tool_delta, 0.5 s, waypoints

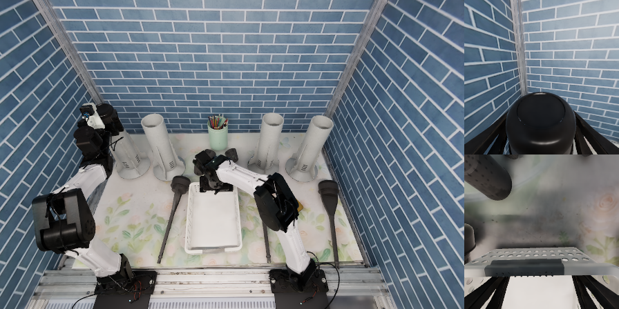R -58 812 479, -2 96 27, 100 1 5, 87. L -495 536 640, -24 -14 96, 97 1 24, 86. Camera 881, 1 77 64, 100 -1 0

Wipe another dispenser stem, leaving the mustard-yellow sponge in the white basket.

R500499469500500500501 L502500498500500500506
